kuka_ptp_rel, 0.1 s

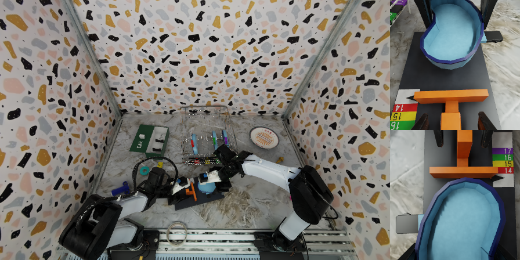R joints 40 99 64 -43 -27 -61, 213 -25 77, -13 47 -87, 97 26 -1, 69. L joints -23 75 14 15 44 34, 190 97 57, 19 -84 -51, -97 -24 2, 46. Camera -110 67 870, 64 -1 -77, 1 -100 2

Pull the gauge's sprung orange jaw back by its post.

R: GRIP(55.4)
L: PTP_REL {A1 -0.10, A2 -0.02, A3 -0.03, A4 0.06, A5 -0.24, A6 0.01}
L: GRIP(7.5)
